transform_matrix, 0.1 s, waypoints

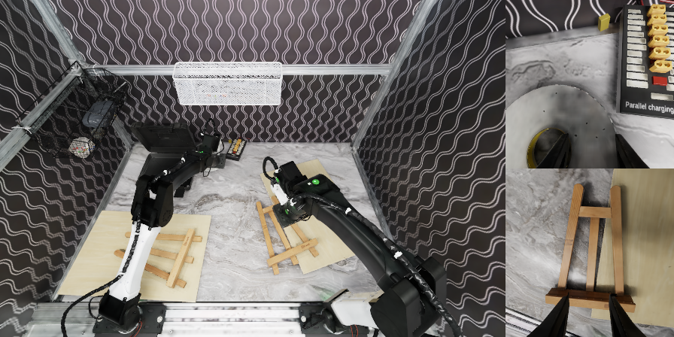R 260 -167 160, 23 11 -97, 43 -90 0, 40. L 622 102 21, 65 -10 -75, -16 -99 -1, 45. Camera -56 -62 800, 63 0 -78, 0 -100 0
right matrix: 0.876 0.426 0.226 0.260 0.412 -0.905 0.111 -0.167 0.252 -0.004 -0.968 0.160; gripper: 0.040
left matrix: 0.741 -0.163 0.652 0.622 -0.128 -0.987 -0.101 0.102 0.660 -0.009 -0.752 0.021; gripper: 0.045

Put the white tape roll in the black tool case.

right matrix: 0.879 0.417 0.230 0.259 0.403 -0.909 0.108 -0.167 0.255 -0.002 -0.967 0.160
left matrix: 0.726 -0.169 0.666 0.608 -0.123 -0.986 -0.116 0.101 0.676 0.002 -0.737 0.079; gripper: 0.030
